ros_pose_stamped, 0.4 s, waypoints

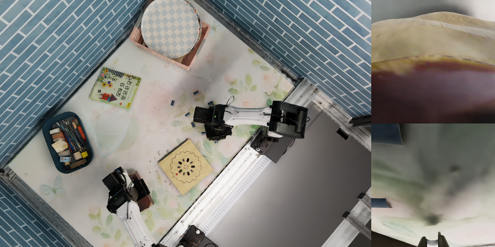R 170 -144 29, -24 33 -91, -71 -70 -7, 11. L 305 235 54, -4 1 -100, -38 -93 1, 75. Camera 239 -26 1283, 6 -7 -100, -80 -60 0
right_pose: {position: {x: 0.1703, y: -0.1442, z: 0.0291}, orientation: {x: -0.905, y: 0.371, z: 0.180, w: 0.110}}
right_gripper: {position: 0.0114}
left_pose: {position: {x: 0.3046, y: 0.2353, z: 0.0538}, orientation: {x: 0.981, y: -0.192, z: -0.023, w: 0.000}}
left_gripper: {position: 0.0746}

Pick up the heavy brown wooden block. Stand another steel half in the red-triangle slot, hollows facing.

right_pose: {position: {x: 0.1749, y: -0.1406, z: 0.0371}, orientation: {x: -0.906, y: 0.367, z: 0.170, w: 0.125}}
right_gripper: {position: 0.0086}
left_pose: {position: {x: 0.3042, y: 0.2356, z: 0.0778}, orientation: {x: 0.980, y: -0.200, z: -0.011, w: -0.002}}
left_gripper: {position: 0.0340}
